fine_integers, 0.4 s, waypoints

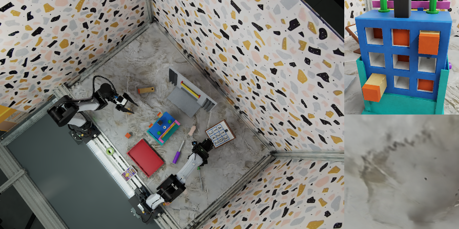R 365 -323 32, -13 -32 -94, 86 -51 6, 11. L 288 152 173, 35 -94 -4, -94 -35 0, 43. Camera 289 -169 1508, 10 12 -99, 76 -65 0
36479,-32336,3166,25271,14152,-4014,1076,28805,15182,17296,14997,-10384,14414,4317

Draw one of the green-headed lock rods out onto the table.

35166,-33144,1867,24825,14380,-5259,0,28706,15162,17283,14958,-10434,14502,4397
